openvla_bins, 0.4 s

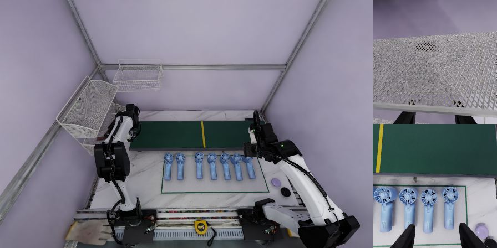R 318 124 761, 3 14 99, 100 -6 -2, 55. L -430 42 841, -89 25 38, -8 74 -67, 42. Camera 894, 1 -63 -78

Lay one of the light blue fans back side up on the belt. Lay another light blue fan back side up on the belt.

109 160 138 139 127 128 140 146 121 111 129 115 148 116
